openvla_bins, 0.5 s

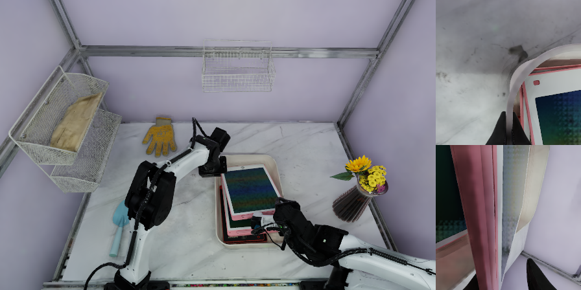R 207 201 821, -9 -30 95, -12 -94 -31, 35. L -10 112 978, 11 44 89, 99 -10 -8, 4. Camera 895, 1 -63 -77

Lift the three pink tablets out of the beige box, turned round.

125 137 135 120 126 123 0 128 128 128 128 128 128 0
